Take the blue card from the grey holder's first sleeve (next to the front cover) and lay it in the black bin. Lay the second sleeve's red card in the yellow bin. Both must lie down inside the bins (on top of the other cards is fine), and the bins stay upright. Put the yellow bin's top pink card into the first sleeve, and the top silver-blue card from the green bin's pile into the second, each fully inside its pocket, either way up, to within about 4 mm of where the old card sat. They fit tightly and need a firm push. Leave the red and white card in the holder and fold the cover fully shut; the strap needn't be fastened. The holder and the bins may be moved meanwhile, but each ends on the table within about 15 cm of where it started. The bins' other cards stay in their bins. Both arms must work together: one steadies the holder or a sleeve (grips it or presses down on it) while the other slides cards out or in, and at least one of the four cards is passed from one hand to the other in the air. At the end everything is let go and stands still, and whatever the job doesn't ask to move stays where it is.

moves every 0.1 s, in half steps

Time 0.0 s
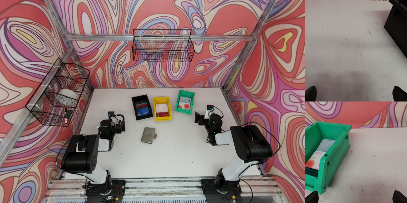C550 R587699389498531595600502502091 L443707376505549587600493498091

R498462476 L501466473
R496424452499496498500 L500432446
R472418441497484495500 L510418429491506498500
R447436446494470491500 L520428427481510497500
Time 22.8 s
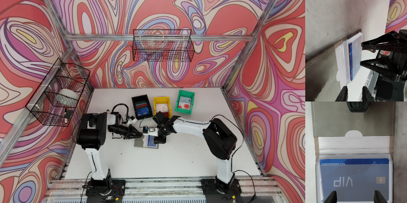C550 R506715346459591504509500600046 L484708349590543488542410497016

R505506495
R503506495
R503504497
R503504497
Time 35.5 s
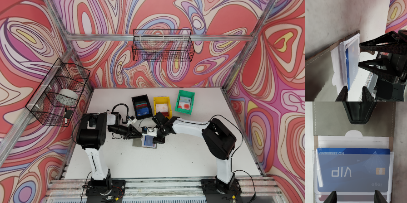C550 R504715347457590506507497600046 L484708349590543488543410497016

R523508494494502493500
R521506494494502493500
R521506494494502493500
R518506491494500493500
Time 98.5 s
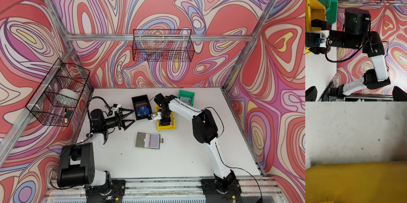C550 R520715379491599508490491599061 L476666359594503534502400503090

R501512496
R500512494
R501512496496500501495
R501512496496500501495
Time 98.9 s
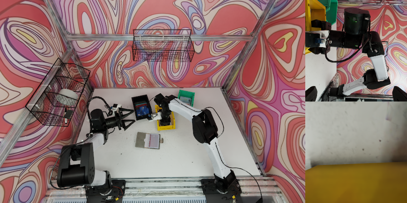C550 R520715378490599508490491599058 L476666359594503534502400503090

R501512496498500499495
R502508499498500499495
R502506499499500498495
R502506501499500498495
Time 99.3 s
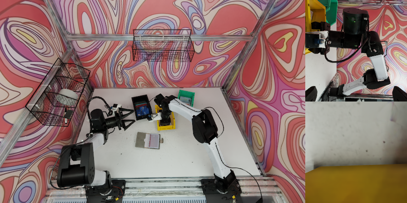C550 R520716378490599506490493599051 L476666359594503534502400503090

R503504503501500498495
R503504503501500498495
R502504506503500497495
R502504508503500497495
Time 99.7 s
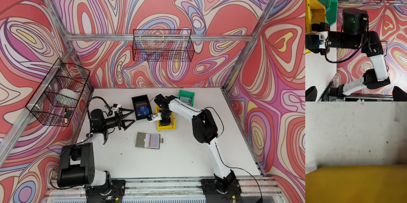C550 R520716377490599505490494599044 L476666359594503534502400503090

R503504510503500497495
R503504510
R501504512
R503504512506500498500
R501502512506500498500
R501504512506500498500
R501504512506500498500
R501502512506500498500
R501502512506500498500
R501504512506500498500
R501504512506500498500
R501502512506500498500
R501502512506500498500
R503502512506500498500
R503504512506500498500
R501504512506500498500
R501502512506500498500
R501502512506500498500
R501502512506500498500
R501504512506500498500
R503504512506500498500
R502482508506500498500
R501460504506500498500
R511436510512500507508
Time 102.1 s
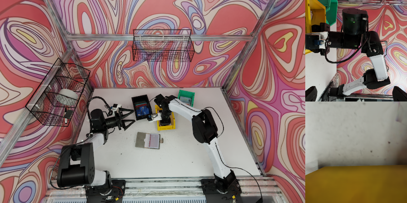C550 R520716377490599504490495599042 L476666359594503534502400503090

R521412517517500518508
R533390522527500532518
R539372529534500545513
R520384530533498539507
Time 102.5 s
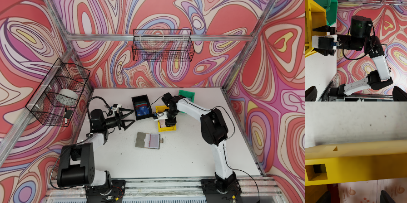C550 R529710376480598508494491599061 L476666359594503534502400503090

R492404531528496530500
R475428529524494521500
R477446516518494514500
R483448513517494510500
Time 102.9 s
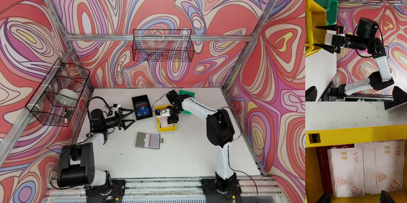C550 R529706379473596513495486599061 L476666359594503534502400503090

R485448512515494509500
R486448510515496509500
R488454509512496507500
R489468507509498504500
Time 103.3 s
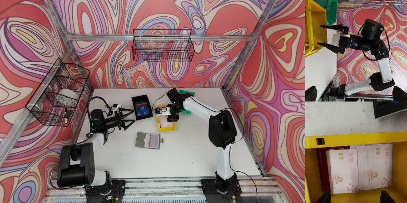C550 R528701380470594517494480598061 L476666359594503534502400503090

R493486504
R495498505
R500500506
R503504503
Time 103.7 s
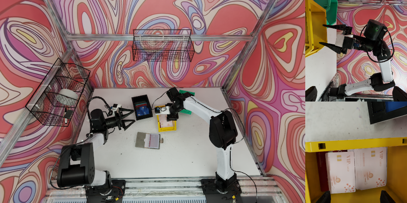C550 R526699380469593519493478597061 L476666359594503534502400503090

R504508501
R504510501
R504510501
R504510499
R504510499
R504510499
R504510501
R504508499
R504508499
R504506499
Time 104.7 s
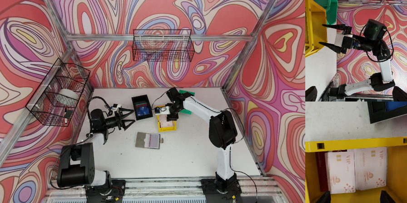C550 R527699380469593519493478597061 L476666359594503534502400503090

R502504499
hold
hold
hold
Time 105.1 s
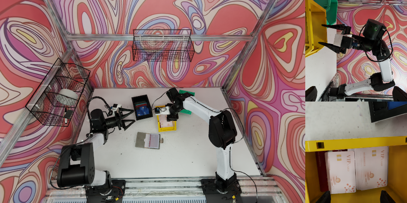C550 R527700380470594518493479598061 L476666359594503534502400503090

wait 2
R498522486495498489495
R495542472490498478495
R495540472490498478495
R494542470490498478495
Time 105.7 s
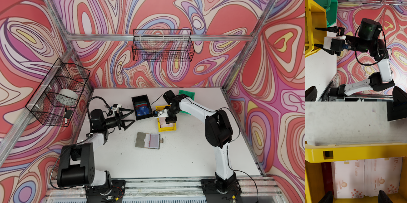C550 R526706377478597514490484598055 L476666359594503534502400503090

R500536475493500481495
R502532483496502485495
R500524485497502488495
R499522490498502492495
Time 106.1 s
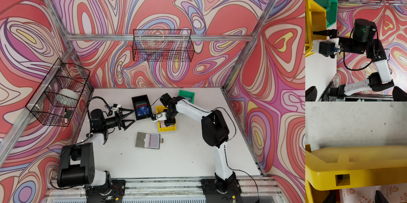C550 R526710375485598512488486598047 L476666359594503534502400503090

R502524493497502497495
R502526493497502497495
R500530494498500499495
R502528493498500499495
